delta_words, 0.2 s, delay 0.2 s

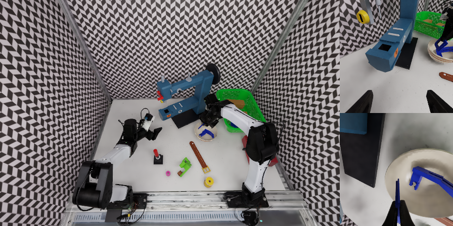R 200 768 527, -22 95 22, 68 31 -66, 6. L -97 715 484, 63 35 70, 74 1 -67, 74. Camera 884, -1 78 63, 100 2 0

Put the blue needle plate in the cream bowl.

R right 6 down 24 near 1 tipnear 3 ccw 1 tipright 1 close 6 L right 0 tipaway 0 open 1
